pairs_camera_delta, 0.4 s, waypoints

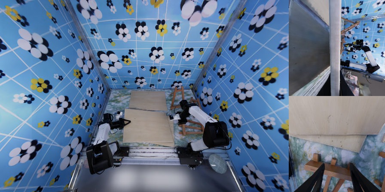R 318 239 848, -17 65 74, -8 -76 65, 60. L -134 230 787, 88 -6 46, 33 -63 -71, 8. Camera 905, -3 -64 -77

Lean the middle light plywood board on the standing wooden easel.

R: position x=+28 y=+18 z=-38 rotation rx=+0.2 ry=-0.3 rz=+0.2 grip=+1 | L: position x=+6 y=-32 z=-21 rotation rx=+4.2 ry=+4.1 rz=-0.6 grip=-8
